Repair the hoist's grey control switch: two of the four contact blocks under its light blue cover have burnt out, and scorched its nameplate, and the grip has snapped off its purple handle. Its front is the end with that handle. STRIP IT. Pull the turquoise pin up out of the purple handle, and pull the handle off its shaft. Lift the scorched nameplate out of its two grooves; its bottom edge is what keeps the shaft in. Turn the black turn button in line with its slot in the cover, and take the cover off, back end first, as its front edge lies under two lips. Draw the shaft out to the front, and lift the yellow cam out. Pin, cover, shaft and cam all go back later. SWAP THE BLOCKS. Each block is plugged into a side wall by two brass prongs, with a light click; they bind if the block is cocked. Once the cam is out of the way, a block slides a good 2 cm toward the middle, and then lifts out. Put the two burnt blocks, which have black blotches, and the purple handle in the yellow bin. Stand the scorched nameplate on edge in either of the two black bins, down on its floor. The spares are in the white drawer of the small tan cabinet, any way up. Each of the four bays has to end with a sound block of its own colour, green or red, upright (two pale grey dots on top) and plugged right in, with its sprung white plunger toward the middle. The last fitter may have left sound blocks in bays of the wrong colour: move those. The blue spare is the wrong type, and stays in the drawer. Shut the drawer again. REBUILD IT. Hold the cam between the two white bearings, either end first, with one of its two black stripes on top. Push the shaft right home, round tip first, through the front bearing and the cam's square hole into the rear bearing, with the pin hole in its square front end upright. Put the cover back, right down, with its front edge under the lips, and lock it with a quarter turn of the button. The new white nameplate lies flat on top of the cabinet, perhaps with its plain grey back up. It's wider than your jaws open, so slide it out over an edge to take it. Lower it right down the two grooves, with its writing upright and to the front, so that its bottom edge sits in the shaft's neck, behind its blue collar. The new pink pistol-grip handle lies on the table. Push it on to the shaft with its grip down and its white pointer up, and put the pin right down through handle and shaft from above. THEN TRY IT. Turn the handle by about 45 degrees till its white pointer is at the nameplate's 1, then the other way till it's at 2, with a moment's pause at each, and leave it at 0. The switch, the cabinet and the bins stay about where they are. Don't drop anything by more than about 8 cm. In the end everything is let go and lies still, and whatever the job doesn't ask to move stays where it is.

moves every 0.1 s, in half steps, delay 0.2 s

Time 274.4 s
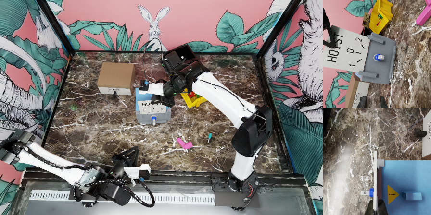C562 R488671342436577492489501599003 L475687301548525584522589461015

R501506498
R501506498
R499506498
R501504498
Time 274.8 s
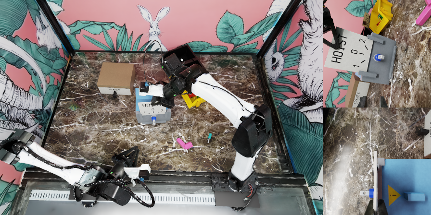C562 R488674342436577492489501599003 L475687301548525584522589461015

R499506496
R499508496
R501506496
R501506498
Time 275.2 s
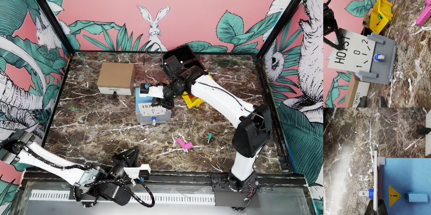C562 R488676342436577492489501599003 L475687301548525584522589461015

R501506498
R501504498
R499506498
R499508496
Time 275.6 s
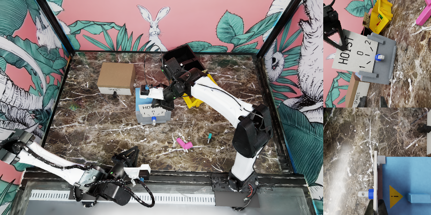C562 R488678342436577493489501599003 L475687301548525584522589461015

R501508496
R501508498
R499508498
R499508498
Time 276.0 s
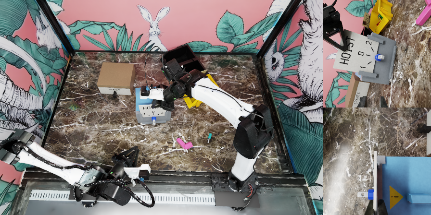C562 R488679342436576493489500599003 L475687301548525584522589461015

R499506498
R499506498
R499506498
R499506498
R499506496
R499506496
R499506498
R500500500500500500498
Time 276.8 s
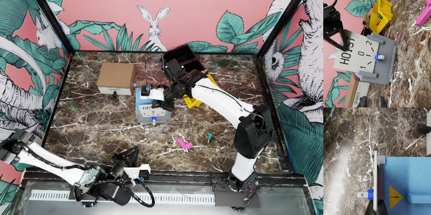C562 R488679342435576493489500599003 L475687301548525584522589461015

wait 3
L517502510492508508506
L534506518481518515506
R500500500500500500518 L551508526473524522506
R500500500500500500518 L563510520470534527500
R500500500500500500514 L577510510469542529500
